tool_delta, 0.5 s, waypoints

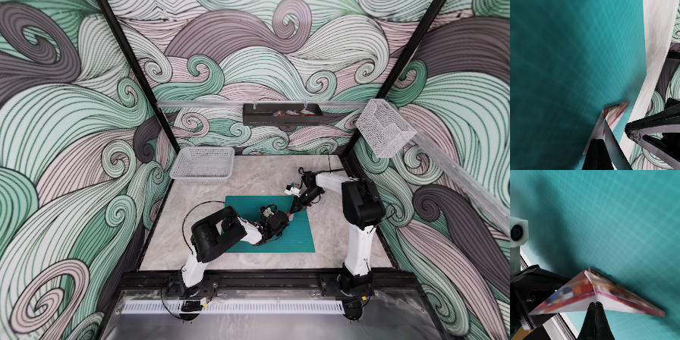R 192 765 366, -57 76 -31, 67 65 37, 0. L 156 783 333, 57 61 55, 43 -79 43, 0. Camera 800, 0 76 65, 100 0 0

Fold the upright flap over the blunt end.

R502515512499499501500 L500519486503501500500
